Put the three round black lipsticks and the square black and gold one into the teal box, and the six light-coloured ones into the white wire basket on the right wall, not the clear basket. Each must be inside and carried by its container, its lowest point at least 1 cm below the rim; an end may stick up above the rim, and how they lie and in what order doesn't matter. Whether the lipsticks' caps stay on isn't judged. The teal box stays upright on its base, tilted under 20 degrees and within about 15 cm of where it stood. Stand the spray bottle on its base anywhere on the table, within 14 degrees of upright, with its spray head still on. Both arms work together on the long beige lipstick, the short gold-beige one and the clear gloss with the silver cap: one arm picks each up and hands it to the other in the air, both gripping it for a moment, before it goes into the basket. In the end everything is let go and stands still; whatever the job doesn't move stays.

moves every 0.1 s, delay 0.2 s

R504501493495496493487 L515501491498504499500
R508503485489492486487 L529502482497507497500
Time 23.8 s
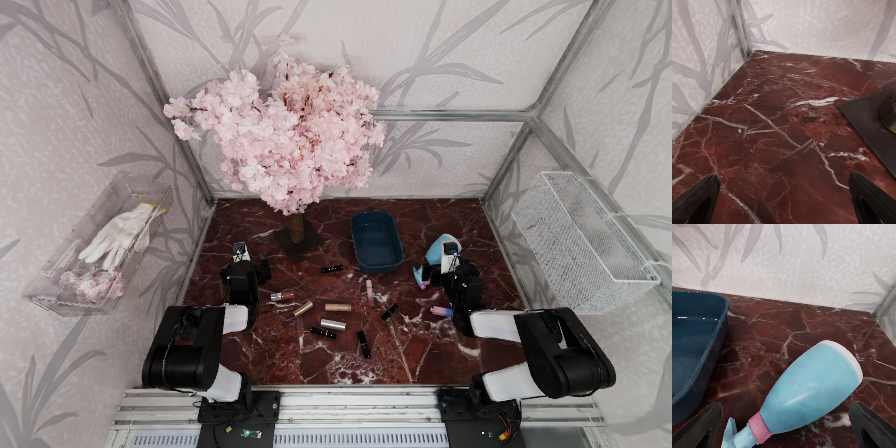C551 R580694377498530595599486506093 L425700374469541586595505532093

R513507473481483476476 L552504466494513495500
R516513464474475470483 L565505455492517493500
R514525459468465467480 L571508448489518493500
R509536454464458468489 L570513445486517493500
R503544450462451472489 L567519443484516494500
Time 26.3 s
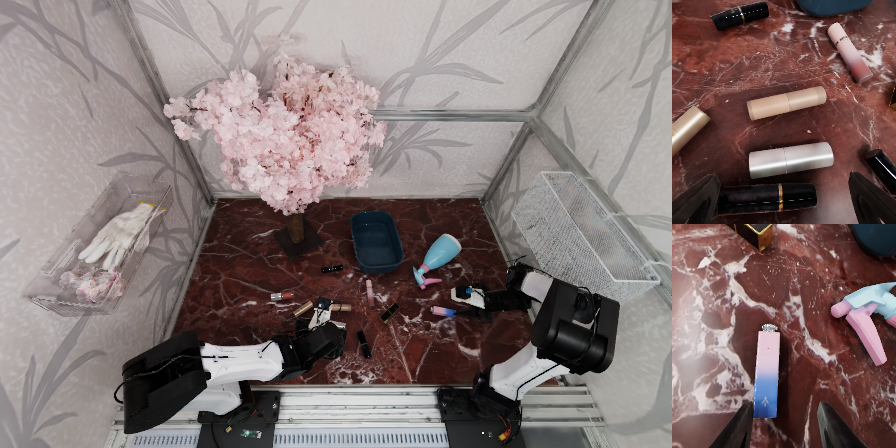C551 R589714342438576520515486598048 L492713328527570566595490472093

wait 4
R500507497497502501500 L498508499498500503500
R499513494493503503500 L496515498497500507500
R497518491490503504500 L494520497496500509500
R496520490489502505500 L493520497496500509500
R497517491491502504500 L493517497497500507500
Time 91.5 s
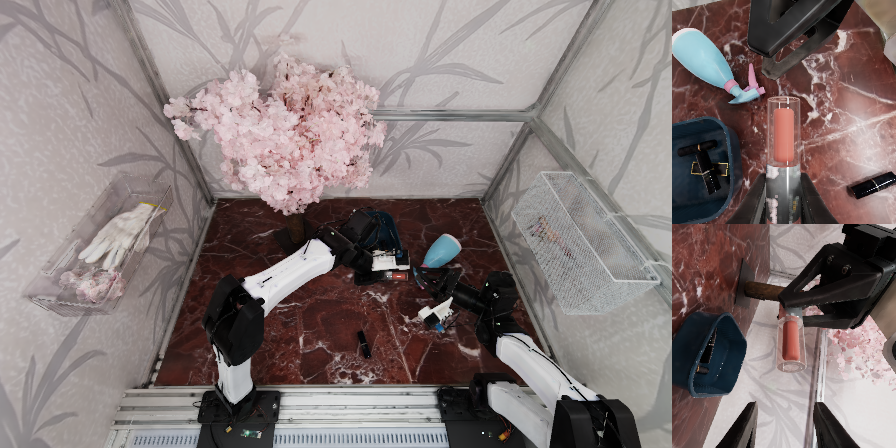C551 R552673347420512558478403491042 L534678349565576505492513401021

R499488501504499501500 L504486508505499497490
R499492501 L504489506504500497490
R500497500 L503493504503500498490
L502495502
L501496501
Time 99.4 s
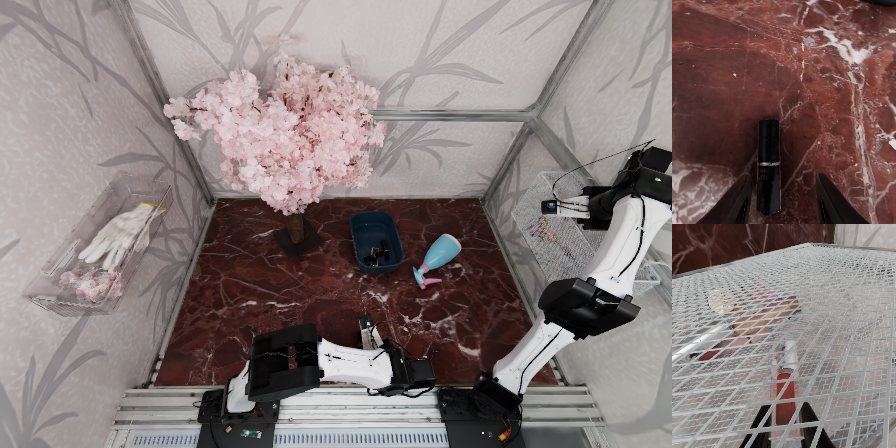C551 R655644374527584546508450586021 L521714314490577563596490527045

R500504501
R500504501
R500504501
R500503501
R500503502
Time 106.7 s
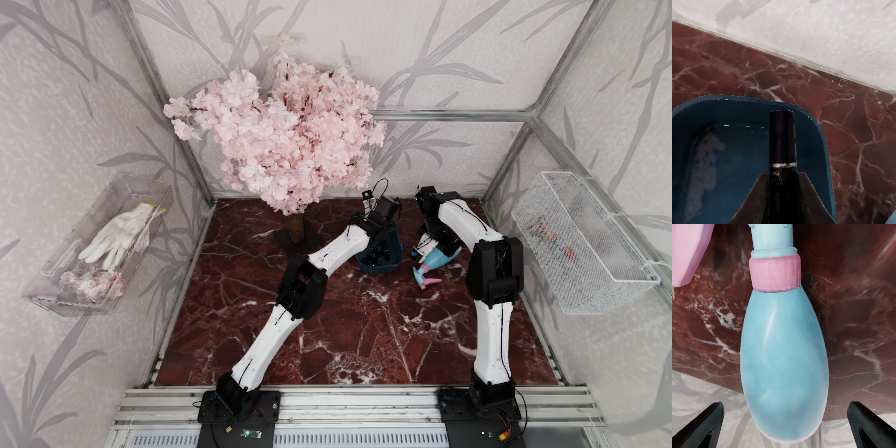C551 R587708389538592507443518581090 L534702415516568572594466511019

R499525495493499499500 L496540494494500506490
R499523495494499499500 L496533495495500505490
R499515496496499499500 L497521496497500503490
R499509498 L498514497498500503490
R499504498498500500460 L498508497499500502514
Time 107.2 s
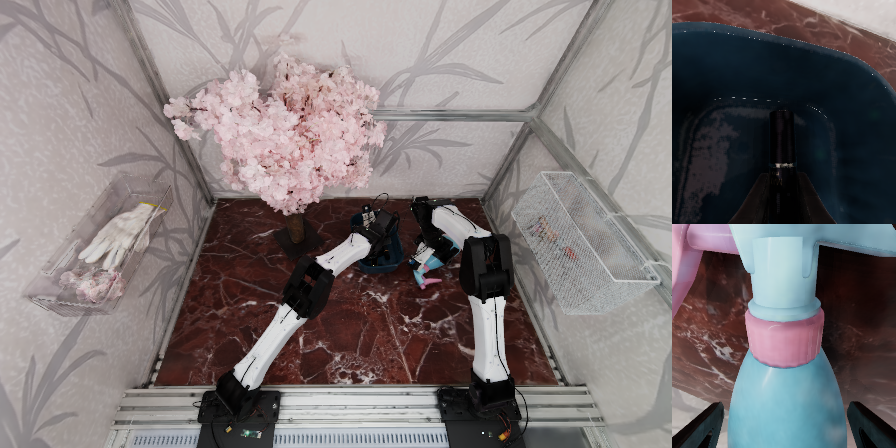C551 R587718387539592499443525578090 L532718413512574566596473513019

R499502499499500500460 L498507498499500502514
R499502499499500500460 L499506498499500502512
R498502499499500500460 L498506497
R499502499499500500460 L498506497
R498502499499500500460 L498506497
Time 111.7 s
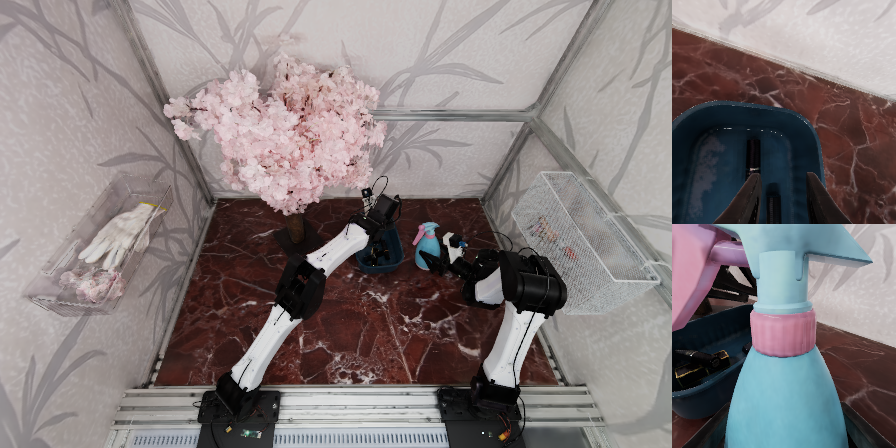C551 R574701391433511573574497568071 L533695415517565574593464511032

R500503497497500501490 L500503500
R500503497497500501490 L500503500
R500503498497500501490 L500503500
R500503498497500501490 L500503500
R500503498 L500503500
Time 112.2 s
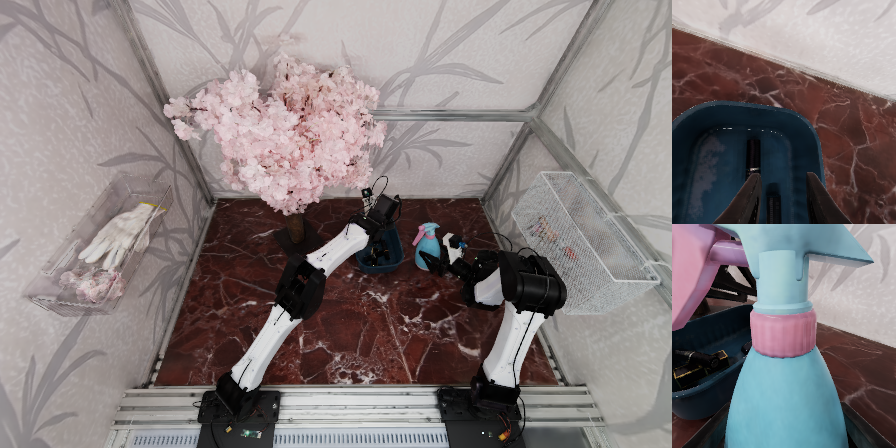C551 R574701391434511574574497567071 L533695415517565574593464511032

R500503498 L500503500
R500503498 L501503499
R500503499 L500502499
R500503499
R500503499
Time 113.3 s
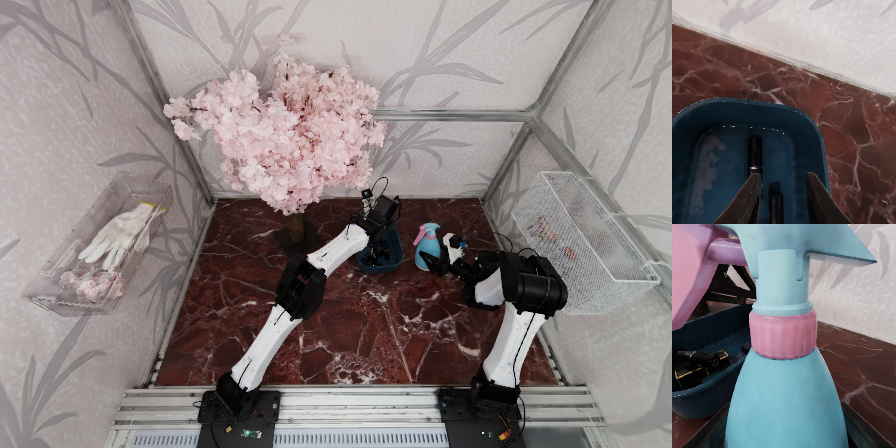C551 R575701391434511574575499566071 L533696415517566573593464511032

R499502499500500500519 L500498501
R501483507510500498500 L501498501
R502473511516500497500 L501498500
R502472512516500497500 L501498500
R512467500516504496500 L500497501
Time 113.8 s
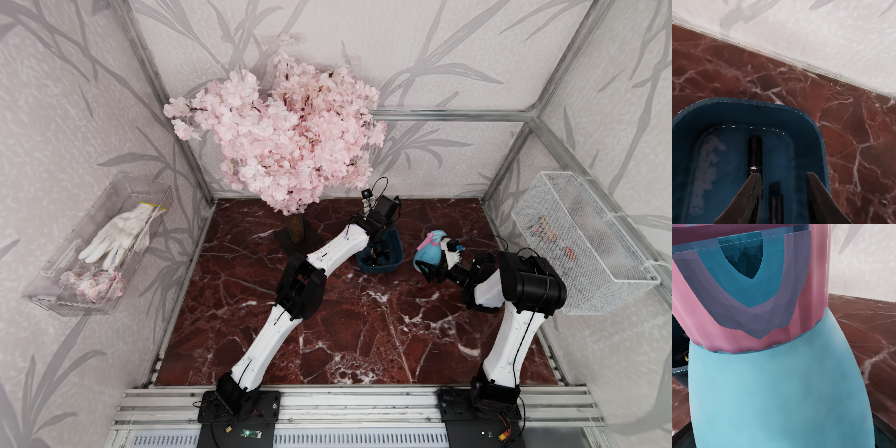C551 R574709387433521571574512566091 L533696415517566573593464511032

R523465487514508496500 L500498501
R533463471511512497500 L500498501
R542458466512515496500 L501498500
R538459472512514496500 L501498500
R530465477511511496500 L501498501
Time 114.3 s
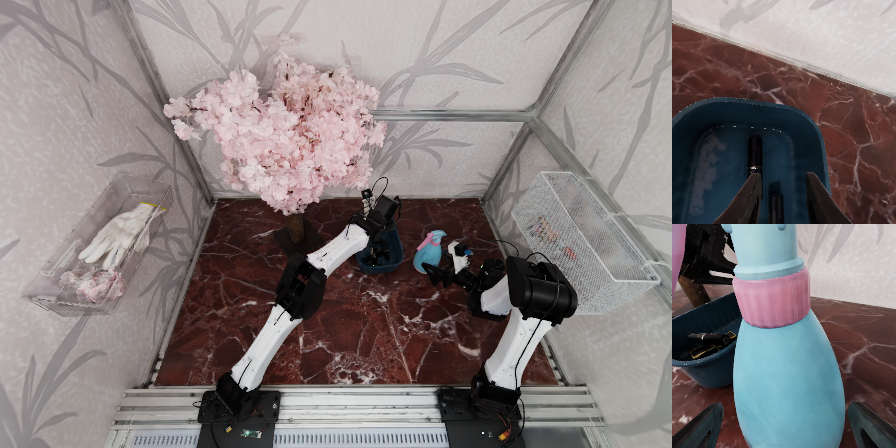C551 R582704380440519578580509559091 L533696415517566573593464511032

R517474488510506496500 L500498501
R508481494508503496500 L500498501
R502485498507501497500
R501486499507501497500
R501486499507501497500
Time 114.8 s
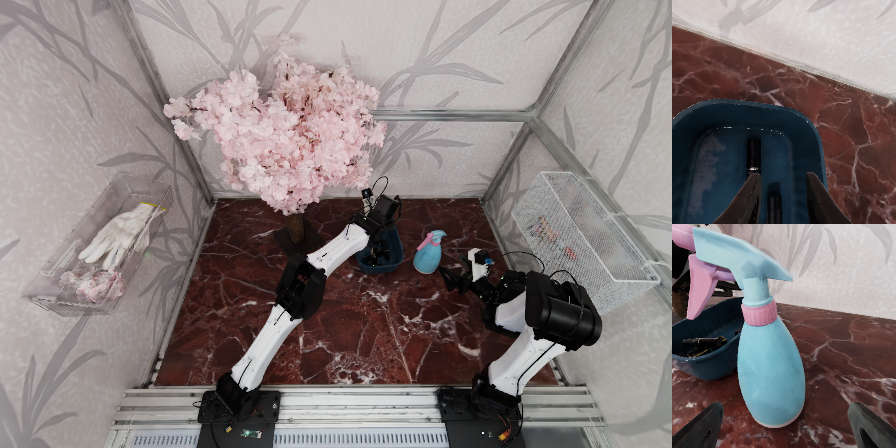C551 R589698374448516584585506552091 L533696415517565574593464511032

R501486499507501497500
R502486500507501497500
R502488501506501497500
R502493501504500498500
R502498501
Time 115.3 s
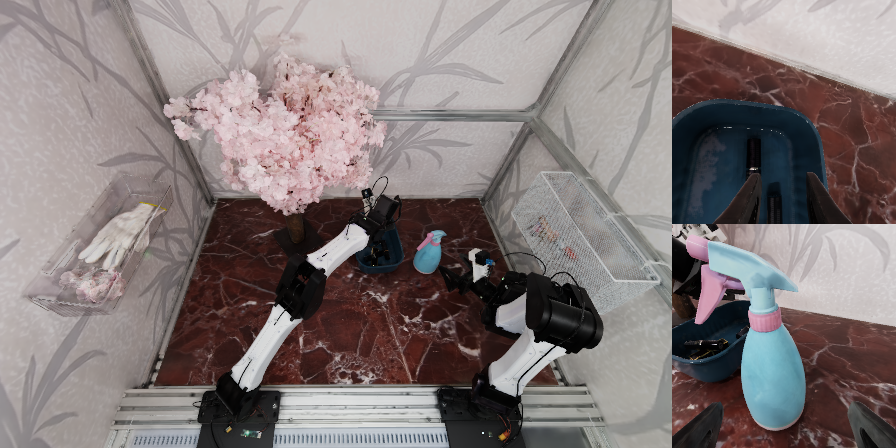C551 R589695374448513585586502552091 L533696415517565574593464511032

hold
hold
R500502500
R500502500
R500502500
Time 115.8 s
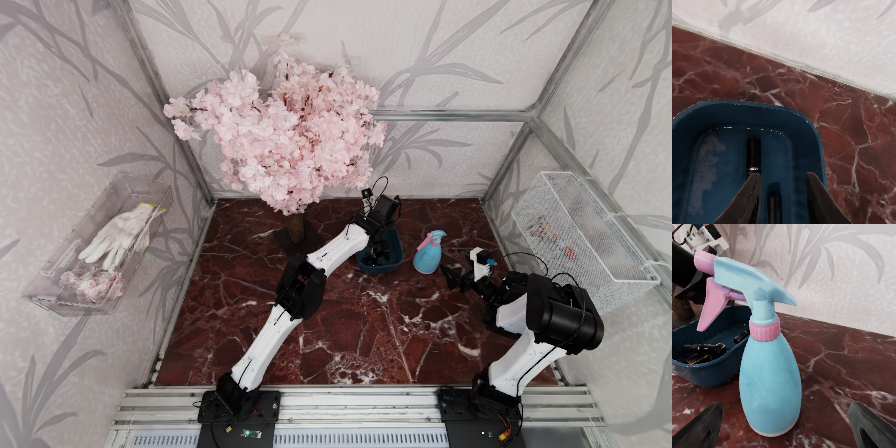C551 R589694374449512585586500551091 L533696415517565574593464511032

R500502500
R500502500
R499502500
R499502500
R500502500
R500502500
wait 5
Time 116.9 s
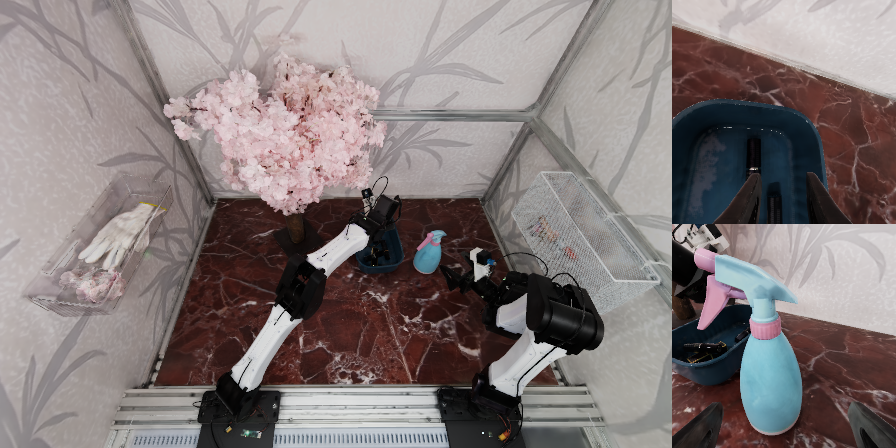C551 R589694374448512585586501552091 L533696415517565574593464511032

hold
hold
hold
hold
hold
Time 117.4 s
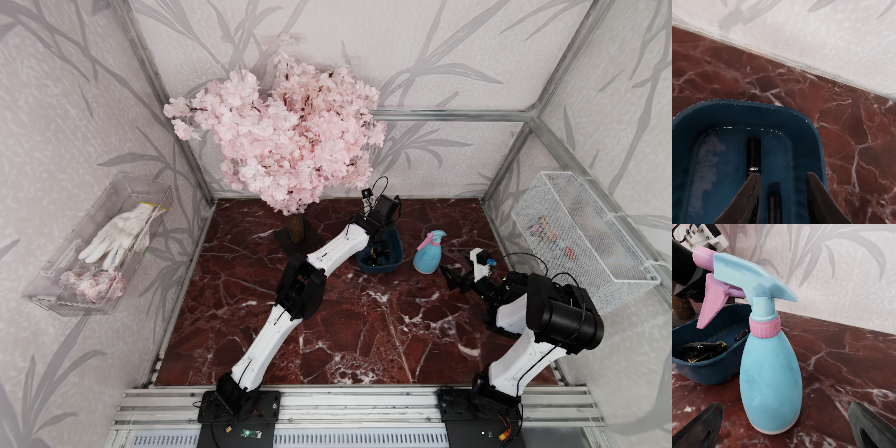C551 R589695374449513585586501552091 L533696415517565574593464511032

done
